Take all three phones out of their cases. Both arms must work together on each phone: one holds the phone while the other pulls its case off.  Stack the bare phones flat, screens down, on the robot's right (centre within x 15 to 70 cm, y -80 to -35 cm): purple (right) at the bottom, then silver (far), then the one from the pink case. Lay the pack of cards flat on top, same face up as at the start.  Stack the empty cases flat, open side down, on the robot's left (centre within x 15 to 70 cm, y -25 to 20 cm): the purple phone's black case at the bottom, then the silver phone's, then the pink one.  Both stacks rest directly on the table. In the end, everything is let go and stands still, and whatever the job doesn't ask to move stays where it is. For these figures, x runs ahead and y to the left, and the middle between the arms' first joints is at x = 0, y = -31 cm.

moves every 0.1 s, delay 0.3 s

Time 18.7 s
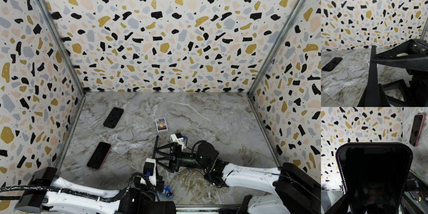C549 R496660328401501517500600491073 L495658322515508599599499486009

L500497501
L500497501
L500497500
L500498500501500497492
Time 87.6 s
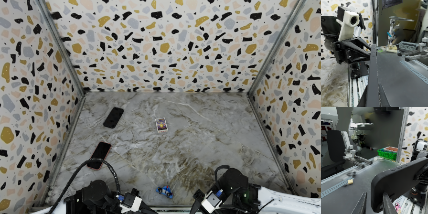C549 R521655266424499435435501576023 L499656274595500470470499405009

R498498501
R499498501500501500506
R499498500
R500498500
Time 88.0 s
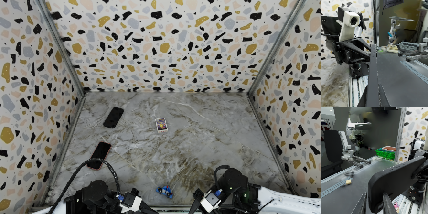C549 R521655267423500437437501577023 L499656274596500471471499404009

R500497500500500501506
R500497500
R500497500
R500497500
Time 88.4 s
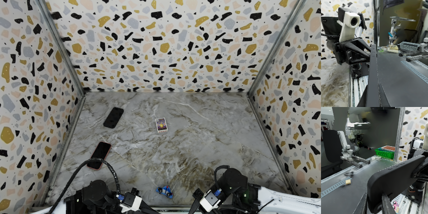C549 R521656268422500437437502578020 L499656274596500472472499404009

R500497500
R500497500
R500497500
R500497500
R500498500
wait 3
R501499499500499501500 L500501498500501501492
R502499497500498501500 L499501496500502501492
R502499498 L499502497
R502500498 L499502498
R502500498 L499502498
R501500498 L499502498
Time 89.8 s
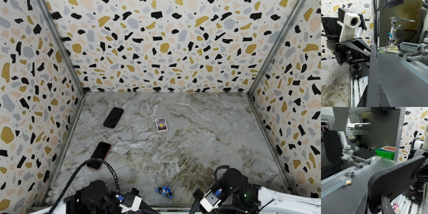C549 R521655267422499437437502577019 L499656274596500472472500404009

R501500498 L499502498
R501500498 L499502498
R501500498 L499502498
R501501498 L499503498
R501501499 L499503498
R501502499 L500503498
R501502499 L500504499
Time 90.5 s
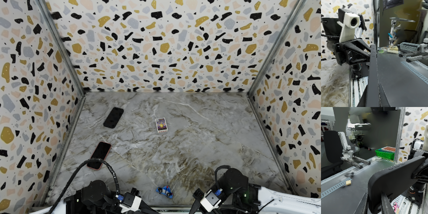C549 R521655267423499437437501577019 L499655274596499472472500404009

R501502500 L500504499
L500504499
R501502500500499499504 L500504499
R501502499 L500504499
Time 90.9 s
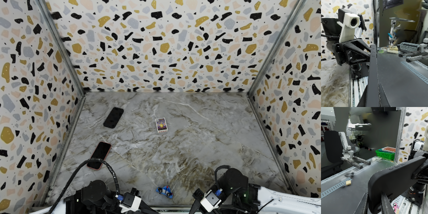C549 R521655267423499436436501577019 L499655274596499471471500404009

R501501499 L500504499
R501501499 L500503499
L500503499
R501501499 L500503499
R501501499 L500503499
L500503499
L500502499
L500502499
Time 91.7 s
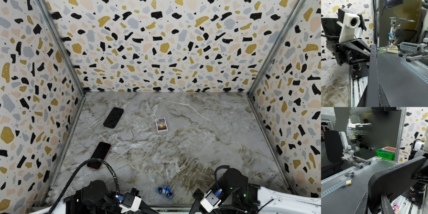C549 R521655267423499436436501577018 L499655274596500471471500404009

hold
hold
hold
hold
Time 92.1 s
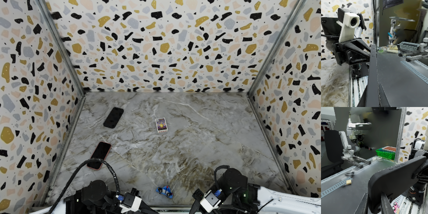C549 R521655267423499436436501577018 L499656274596500471471500404009

R501499499
R501498499
R501498499
R501498499
R502498498 L499501498500502500492
R503498496500498501500 L499500496
R503498496 L499500496
R502498497 L499500497
R501498499501500501504
R497500503500503500504 L501493506501497496492
R496501504500504500500 L502490508501496495492
